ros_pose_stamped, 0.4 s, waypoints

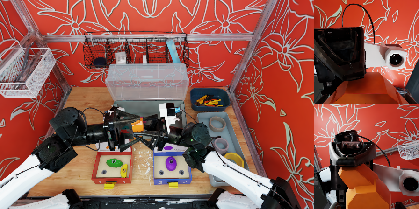R 166 10 410, 4 94 34, 96 6 -27, 55. L 153 8 425, 14 -99 -1, 26 3 97, 79. Camera -132 -56 877, 64 1 -76, 0 -100 -1
right_pose: {position: {x: 0.1658, y: 0.0095, z: 0.4104}, orientation: {x: -0.468, y: -0.331, z: -0.502, w: 0.647}}
right_gripper: {position: 0.0549}
left_pose: {position: {x: 0.1528, y: 0.0084, z: 0.4253}, orientation: {x: 0.695, y: 0.142, z: -0.043, w: 0.703}}
left_gripper: {position: 0.0795}

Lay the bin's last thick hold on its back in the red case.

right_pose: {position: {x: 0.1704, y: 0.0146, z: 0.4184}, orientation: {x: -0.467, y: -0.327, z: -0.511, w: 0.643}}
right_gripper: {position: 0.0557}
left_pose: {position: {x: 0.1527, y: 0.0085, z: 0.4254}, orientation: {x: 0.695, y: 0.142, z: -0.043, w: 0.703}}
left_gripper: {position: 0.0675}
